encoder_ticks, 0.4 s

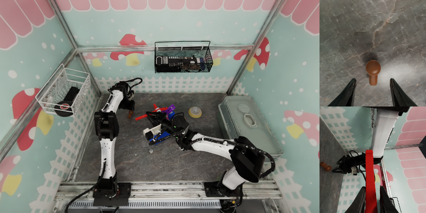R joints 51 94 55 42 -6 -84, 304 103 293, 54 84 6, 3 -9 100, 21. L joints -3 138 128 -68 4 14, 518 269 75, 22 -8 -97, -28 -96 2, 54. Camera -115 47 883, 63 -1 -78, -1 -100 0
2629,3112,2677,2521,1979,1091,21,2012,3615,3505,1273,2098,2205,54

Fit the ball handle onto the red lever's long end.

2629,3109,2677,2515,1979,1091,22,2010,3617,3490,1273,2088,2199,54
